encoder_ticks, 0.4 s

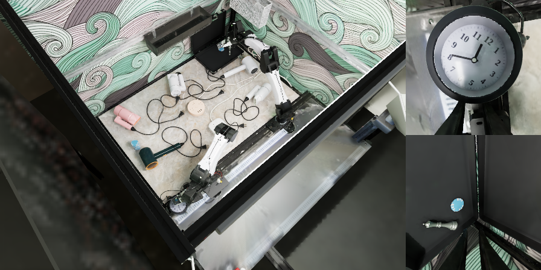R joints -11 144 131 -32 -5 -95, 644 -418 111, 71 -5 -71, 70 -5 71, 19. L joints 109 39 19 -53 8 25, -20 437 31, 4 30 -95, 99 -14 0, 27. Camera -303 601 1401, 34 -30 -89, -64 -77 1
1920,3687,3536,1679,1991,966,19,3284,2497,2265,1440,2135,2336,27

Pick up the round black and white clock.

1928,3475,3220,1803,1919,932,48,3280,2505,2257,1460,2136,2333,26
